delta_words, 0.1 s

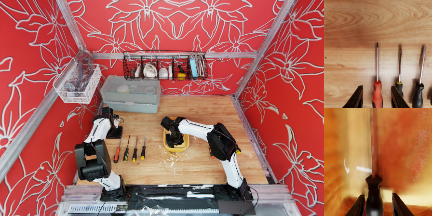R 70 873 425, -7 100 0, 99 7 11, 37. L -289 801 444, 0 99 17, 100 0 0, 40. Camera 892, 0 76 65, 100 0 0

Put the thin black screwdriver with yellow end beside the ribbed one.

R left 4 up 1 away 1 tipaway 1 tipleft 1 open 1 L up 13 near 14 tipaway 0 open 1
